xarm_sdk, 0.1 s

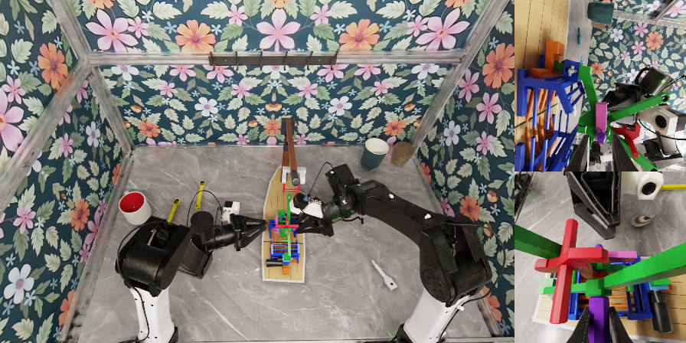R 311 -55 121, -7 76 -65, 100 1 -9, 17. L 322 54 116, 32 -95 -8, 16 -3 99, 23. Camera -107 72 900, 63 -1 -78, -1 -100 0
right.set_servo_cartesian([311.5, -55.4, 121.3, -171.8, -49.0, 84.4])
right.set_gripper_position(153)
left.set_servo_cartesian([322.4, 54.1, 116.5, 94.5, 8.2, 19.1])
left.set_gripper_position(205)

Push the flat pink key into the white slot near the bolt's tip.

right.set_gripper_position(27)
left.set_servo_cartesian([316.7, 62.6, 118.4, 95.3, 9.1, 18.2])
left.set_gripper_position(210)
